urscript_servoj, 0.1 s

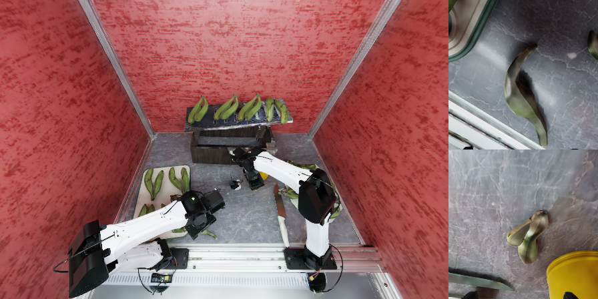R joints 40 117 96 -74 14 -69, 311 -100 90, 9 -25 -96, 94 33 0, 52. L joints -56 72 49 -66 0 -96, 107 146 90, 1 -1 -100, 64 -77 1, 57. Camera -51 59 797, 63 -1 -77, 0 -100 1
servoj([0.6901, 2.0420, 1.6818, -1.2908, 0.2376, -1.2020]) # right
rq_move(108) # right
servoj([-0.9731, 1.2539, 0.8536, -1.1479, 0.0011, -1.6812]) # left
rq_move(95) # left

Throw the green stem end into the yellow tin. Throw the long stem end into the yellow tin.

servoj([0.6809, 2.0448, 1.6338, -1.2224, 0.2379, -1.2222]) # right
servoj([-1.0026, 1.2682, 0.8135, -1.0804, -0.0212, -1.7299]) # left
rq_move(97) # left
